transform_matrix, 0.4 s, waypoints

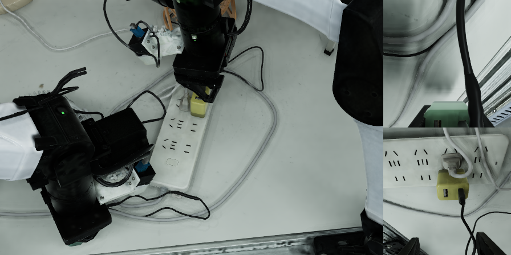R 260 -74 132, -9 -15 -98, 93 -37 -3, 58. L 79 142 54, -8 11 -99, -91 -42 3, 40. Camera -126 -8 701, 48 -4 -88, -10 -100 -1
right matrix: 0.364 0.927 -0.092 0.260 0.916 -0.374 -0.148 -0.074 -0.171 -0.030 -0.985 0.132; gripper: 0.058
left matrix: 0.412 -0.907 -0.083 0.079 -0.901 -0.420 0.114 0.142 -0.138 0.028 -0.990 0.054; gripper: 0.040

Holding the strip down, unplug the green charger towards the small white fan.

right matrix: 0.350 0.936 -0.041 0.271 0.931 -0.352 -0.095 -0.060 -0.103 -0.005 -0.995 0.133; gripper: 0.059
left matrix: 0.425 -0.902 -0.072 0.079 -0.890 -0.431 0.148 0.149 -0.165 0.000 -0.986 0.040; gripper: 0.059
